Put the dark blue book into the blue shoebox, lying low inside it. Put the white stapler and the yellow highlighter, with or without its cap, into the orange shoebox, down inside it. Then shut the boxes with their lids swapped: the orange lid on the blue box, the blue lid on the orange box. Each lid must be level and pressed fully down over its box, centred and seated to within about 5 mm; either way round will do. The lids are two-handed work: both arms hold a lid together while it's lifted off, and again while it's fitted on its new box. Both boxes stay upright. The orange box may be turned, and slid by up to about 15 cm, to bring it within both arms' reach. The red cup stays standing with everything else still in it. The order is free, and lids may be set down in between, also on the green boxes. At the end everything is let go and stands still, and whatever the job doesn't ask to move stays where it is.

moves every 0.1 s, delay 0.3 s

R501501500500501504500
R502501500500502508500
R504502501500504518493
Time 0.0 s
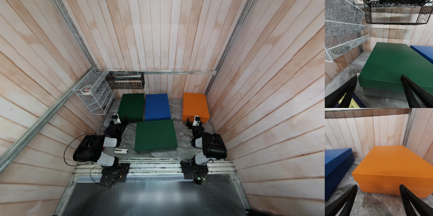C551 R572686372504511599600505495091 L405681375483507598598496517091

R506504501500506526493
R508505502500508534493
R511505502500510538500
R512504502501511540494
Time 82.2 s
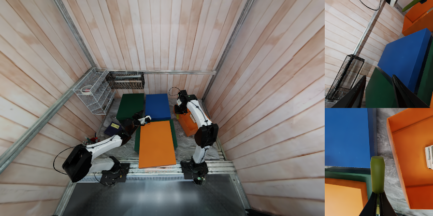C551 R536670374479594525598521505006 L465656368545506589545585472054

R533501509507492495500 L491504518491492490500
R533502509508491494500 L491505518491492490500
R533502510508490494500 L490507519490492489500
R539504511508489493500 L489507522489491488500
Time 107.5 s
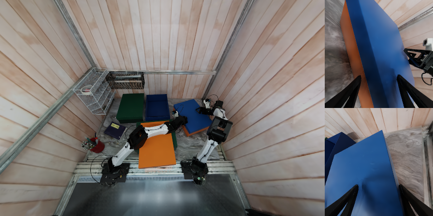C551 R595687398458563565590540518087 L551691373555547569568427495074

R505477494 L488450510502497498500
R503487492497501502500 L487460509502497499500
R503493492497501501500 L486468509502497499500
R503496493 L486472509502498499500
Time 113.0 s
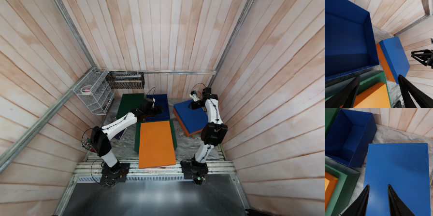C551 R563662386463582544589517543040 L494660376556560556579440485079

R473507471493494493500 L457500475496513507500
R478504477495495494500 L464498478496510506500
R479504476495496494500 L465498477496511506500
R479505475494497494500 L465500475496512506500
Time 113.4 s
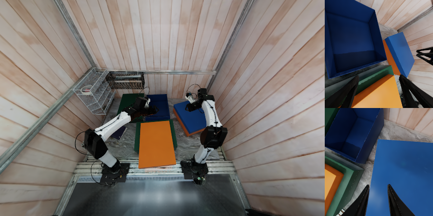C551 R554662379465585539586513550040 L480660374556566550582446481084

R474507471493496493500 L458499474495513507500
R479506476494497495500 L465495477497510505500
R481506475494497494500 L467495475497512505505
R481505474494498494500 L467493474497513505505
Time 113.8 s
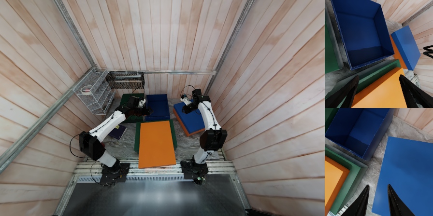C551 R547662374467587536583509555040 L470662372554571545584451477084

R476506471493497492500 L460492475497513505500
R480505475494497494500 L469488478498510504500
R482506476494498494500 L471489476498512503500
R482506475493498493500 L469491474498513504500
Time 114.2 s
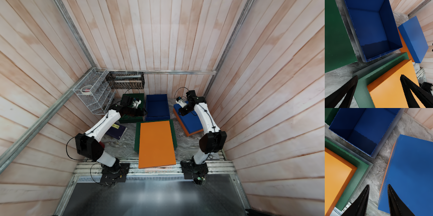C551 R537662367470590531579505561040 L456664370551578537586457472089

R478506471493497492500 L462493474497513504500
R482505475494497493500 L471493477497510503500
R484504477495499494500 L474497477497510502500
R484504478495499493500 L473503477496511502500
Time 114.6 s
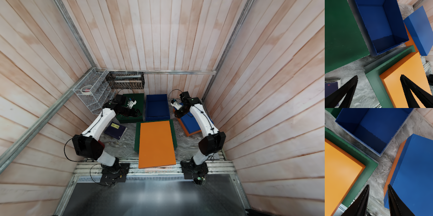C551 R529663361473593526575503566040 L443664367548581533586463467089

R479504475495498493500 L466506478495511503500
R483503479496499494500 L473505481496508502500
R486505483497501495500 L476506481496509501500
R486507487497502496500 L475507481496510501500
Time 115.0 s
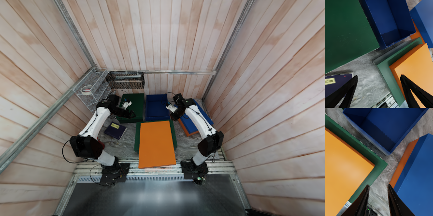C551 R521664355477595522572501570040 L432665365545585529586467462089

R481510486497502496500 L467511481495509501500
R484510488497501497500 L476508483495507500500
R484514490497502497500 L477507483496508500500
R484518492497503497500 L475506482497509501500
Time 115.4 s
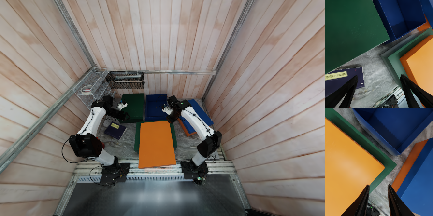C551 R516664351479595521570500571040 L423668363542587525586471457089

R479520491498503497500 L466509482497509502500
R483518494498503497500 L475507484496507501500
R483518495498503498500 L476507483496508502500
R483519496498503497500 L474507483496508502500
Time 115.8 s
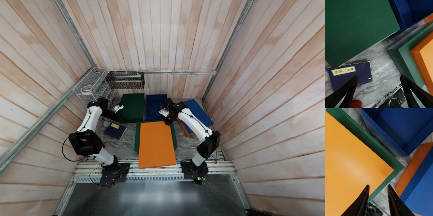C551 R510666348479596520570500572040 L412672362541589522584473453089

R480522494497503497500 L467509482496508502500
R483520495497503497500 L474506484496506501500
R488519497497503497500 L476508484496506501500
R491517499498503497500 L476509484496507501500
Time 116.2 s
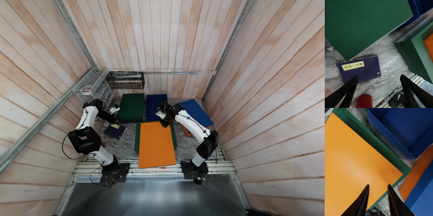C551 R504668345478595521570500572040 L401677360537591519583477449089

R491516498498502496500 L470512483496507501500
R493516498498502496500 L469519485495505501500
R496515499497502496500 L473523487496505500500
R499513500498502496500 L479522490497504499500
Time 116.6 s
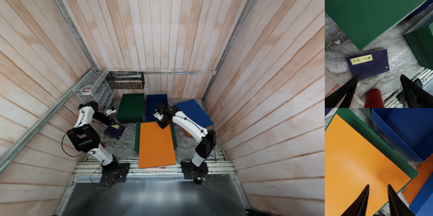C551 R500670344478595521570501571040 L390681359534593516581480445089

R500512500498502496500 L481526493498503498500
R500512500498501496500 L484529493498502497500
R500512500497501496500 L488530493498502496500
R500511499498501497500 L495520492498501496500
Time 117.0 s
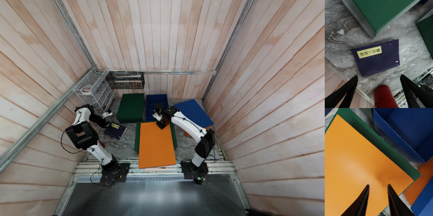C551 R499670344478595521571501571040 L378690358530594513580482442089

R500507499 L497514493498501496500
R501502498 L498511493498500496500
L498512492498500495500
L498512492497499495500
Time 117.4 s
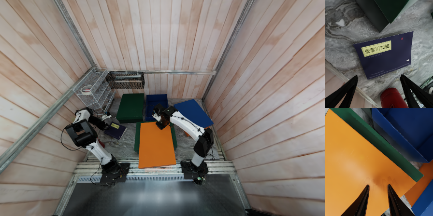C551 R499673344481596519571500570040 L373698358530595512579482441089

L500510492497499495500
L503507492497499495500
L503506492497499495500
L503505491497499495500
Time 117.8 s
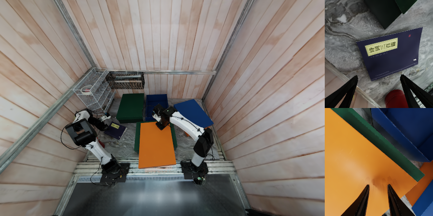C551 R499674344481596519572500570040 L369702359530595512579483441089

L502506491497499495500
L503504491497499495500
L505502491497499495500
L506499491498499495500
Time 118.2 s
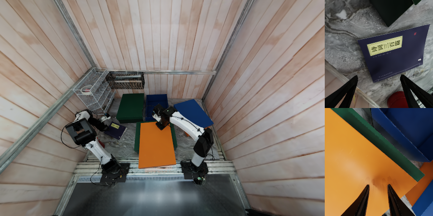C551 R499674344481596519572500570040 L368705359530595512579483441089

L507498491498499495500
L508498491497499495500
L509498491497499495500
L509498491497499495500
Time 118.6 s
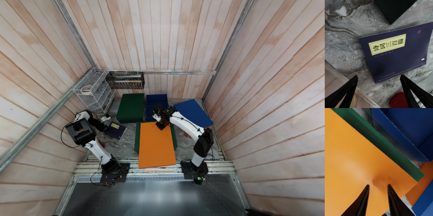C551 R499674344482596519572500570040 L367706359530595512578483440089

L508498492498499495500
L507498494498499496500
L506498497499499497500
L504498500
